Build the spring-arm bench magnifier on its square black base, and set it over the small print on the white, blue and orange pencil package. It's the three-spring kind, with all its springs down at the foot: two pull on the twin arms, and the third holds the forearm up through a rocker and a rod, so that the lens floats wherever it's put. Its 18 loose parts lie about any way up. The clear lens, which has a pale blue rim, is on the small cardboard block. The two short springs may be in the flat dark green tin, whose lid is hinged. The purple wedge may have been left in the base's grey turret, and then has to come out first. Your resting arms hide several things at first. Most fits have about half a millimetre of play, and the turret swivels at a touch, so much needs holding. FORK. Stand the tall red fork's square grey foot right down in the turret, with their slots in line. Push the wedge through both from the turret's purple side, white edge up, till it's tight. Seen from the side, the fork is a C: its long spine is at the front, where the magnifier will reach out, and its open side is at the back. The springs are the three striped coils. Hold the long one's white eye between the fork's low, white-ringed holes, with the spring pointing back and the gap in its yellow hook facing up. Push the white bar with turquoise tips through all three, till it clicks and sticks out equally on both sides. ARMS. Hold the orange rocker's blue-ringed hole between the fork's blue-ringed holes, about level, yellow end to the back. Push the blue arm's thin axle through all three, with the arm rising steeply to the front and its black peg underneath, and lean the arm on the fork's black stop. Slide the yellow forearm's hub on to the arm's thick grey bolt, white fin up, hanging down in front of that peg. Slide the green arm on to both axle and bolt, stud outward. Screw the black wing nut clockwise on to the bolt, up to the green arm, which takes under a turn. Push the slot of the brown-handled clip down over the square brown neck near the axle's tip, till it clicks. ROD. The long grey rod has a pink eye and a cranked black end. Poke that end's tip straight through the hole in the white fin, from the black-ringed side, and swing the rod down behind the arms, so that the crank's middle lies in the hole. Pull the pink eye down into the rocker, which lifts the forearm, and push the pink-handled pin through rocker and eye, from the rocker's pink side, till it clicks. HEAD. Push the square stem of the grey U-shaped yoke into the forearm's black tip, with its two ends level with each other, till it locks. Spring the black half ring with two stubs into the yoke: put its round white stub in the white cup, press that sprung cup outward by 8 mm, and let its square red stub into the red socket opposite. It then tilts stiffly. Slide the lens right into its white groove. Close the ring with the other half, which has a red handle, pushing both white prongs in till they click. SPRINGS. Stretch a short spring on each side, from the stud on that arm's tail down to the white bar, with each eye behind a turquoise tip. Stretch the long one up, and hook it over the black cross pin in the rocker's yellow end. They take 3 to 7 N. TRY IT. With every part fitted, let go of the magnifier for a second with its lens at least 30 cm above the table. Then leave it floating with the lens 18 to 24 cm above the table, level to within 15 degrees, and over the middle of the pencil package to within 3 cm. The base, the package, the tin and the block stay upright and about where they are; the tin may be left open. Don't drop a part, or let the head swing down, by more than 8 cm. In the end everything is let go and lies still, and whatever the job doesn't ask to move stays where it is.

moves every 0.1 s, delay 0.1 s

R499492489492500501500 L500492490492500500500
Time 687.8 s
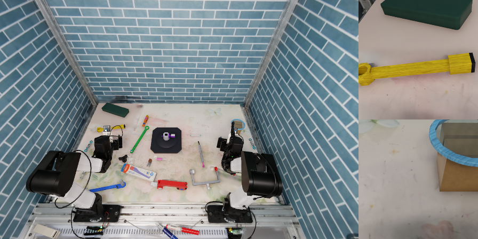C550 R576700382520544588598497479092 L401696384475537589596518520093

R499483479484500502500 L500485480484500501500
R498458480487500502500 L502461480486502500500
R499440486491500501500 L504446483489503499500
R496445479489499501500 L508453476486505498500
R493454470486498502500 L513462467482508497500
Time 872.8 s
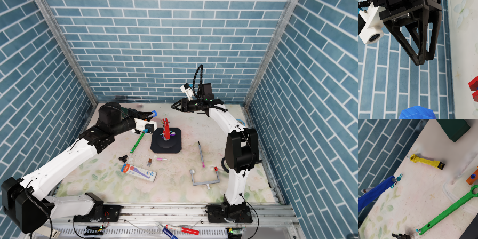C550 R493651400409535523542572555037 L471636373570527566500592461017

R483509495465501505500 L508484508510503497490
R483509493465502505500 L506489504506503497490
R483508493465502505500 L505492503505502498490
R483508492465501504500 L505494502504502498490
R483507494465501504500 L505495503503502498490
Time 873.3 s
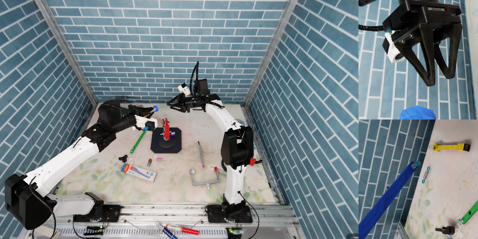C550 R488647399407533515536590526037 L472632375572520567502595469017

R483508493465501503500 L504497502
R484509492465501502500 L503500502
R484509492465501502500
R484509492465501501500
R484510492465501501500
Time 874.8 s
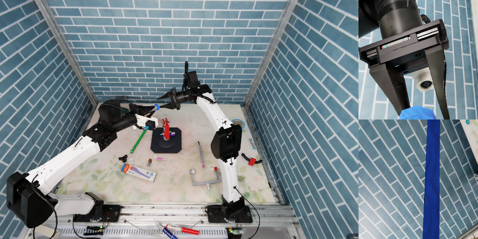C550 R476638393404528494527583452037 L473631376573517566503596472017

R494517500491499499500
R495518500493499499500
R495518500494498499500
R495518500495498499500
R496517501495498499500
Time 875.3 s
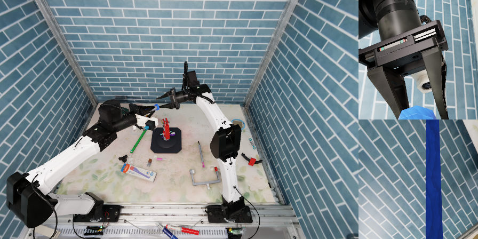C550 R475638393404528493527581449037 L473631376573517566503596472017

R497515501496499499500
R499510501
R500503500
hold
R500498500
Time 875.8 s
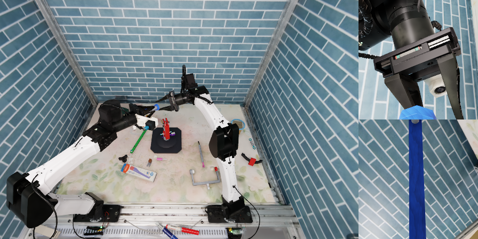C550 R474643393405528491529579445037 L473631376573517566503596471017

R500498500
R500498500
R500498500
R500498500
R500498500
R500498500
R500498500
R500498500
R494499500
R489500501
R486501501
R489501503
R492502504
R494503506
R493503505502501499500
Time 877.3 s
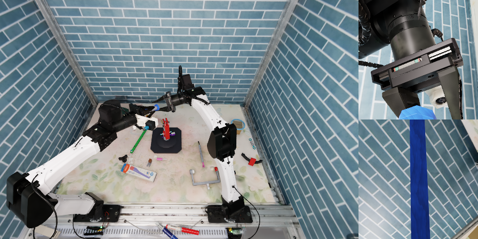C550 R470643392404527489529579445037 L473631376573518566503596471017

R491505504
R490506504
R494506503
R497504505
R500504507502502498500
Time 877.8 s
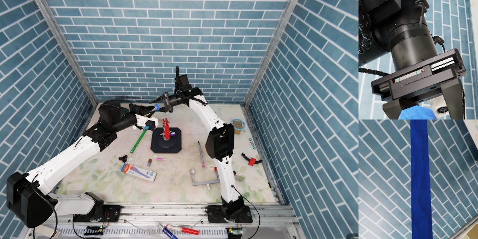C550 R467643391405527487530579446037 L473631376573518566503596471017

R501504507501503498500
R501504507501503498500
R501505506501503498500
R501504505
R501503504
